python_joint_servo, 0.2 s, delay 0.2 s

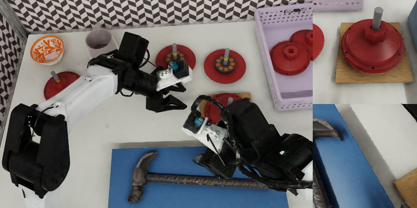R joints 42 77 56 -30 -13 -18, 244 -35 156, 29 57 -77, 90 -44 1, 59. L joints -21 119 91 -37 47 53, 399 21 115, 0 -78 -62, -100 -5 6, 51. Camera -3 -6 847, 46 11 -88, 6 -99 -10
right.servo_j([0.729, 1.347, 0.970, -0.515, -0.235, -0.317])
right.gripper.move(0.059)
left.servo_j([-0.374, 2.084, 1.595, -0.641, 0.812, 0.934])
left.gripper.move(0.051)

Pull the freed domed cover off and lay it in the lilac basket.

right.servo_j([0.635, 1.287, 0.881, -0.412, -0.091, -0.110])
right.gripper.move(0.060)
left.servo_j([-0.370, 2.026, 1.610, -0.694, 0.856, 0.977])
